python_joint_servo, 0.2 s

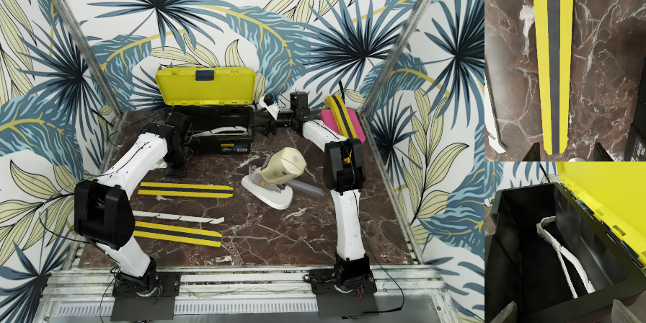R joints 10 138 111 -7 -59 -28, 558 -48 141, 26 92 -29, 96 -28 -4, 76. L joints -17 97 82 -66 -3 -104, 327 213 136, 15 -1 -99, 99 -6 15, 41. Camera -140 24 891, 56 -2 -83, -2 -100 1
right.servo_j([0.182, 2.401, 1.930, -0.118, -1.022, -0.496])
right.gripper.move(0.076)
left.servo_j([-0.292, 1.684, 1.430, -1.157, -0.044, -1.812])
left.gripper.move(0.041)

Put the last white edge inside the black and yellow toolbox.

right.servo_j([0.185, 2.409, 1.924, -0.142, -0.993, -0.505])
left.servo_j([-0.284, 1.529, 1.153, -1.093, 0.000, -1.741])
